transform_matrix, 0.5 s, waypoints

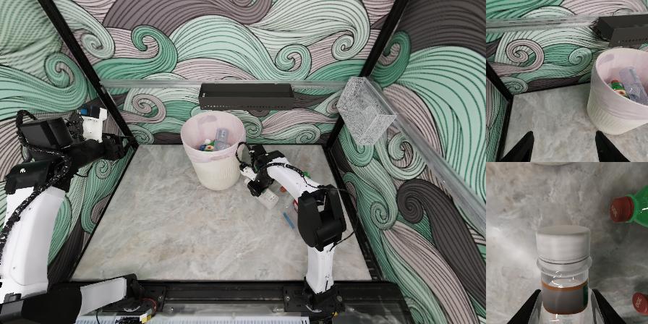R 381 -125 90, 13 13 -98, 71 -70 0, 49. L 383 323 395, 90 -19 -40, -20 -98 1, 64. Camera -59 -63 801, 65 0 -76, 0 -100 0
right matrix: 0.689 0.713 0.133 0.381 0.700 -0.701 0.132 -0.125 0.187 0.002 -0.982 0.090; gripper: 0.049
left matrix: 0.391 -0.200 0.898 0.383 -0.073 -0.980 -0.186 0.323 0.917 0.008 -0.398 0.395; gripper: 0.064

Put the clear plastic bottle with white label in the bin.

right matrix: 0.677 0.637 0.368 0.386 0.559 -0.771 0.306 -0.108 0.479 -0.002 -0.878 0.231; gripper: 0.044
left matrix: 0.391 -0.199 0.899 0.383 -0.071 -0.980 -0.186 0.323 0.918 0.009 -0.397 0.396; gripper: 0.065
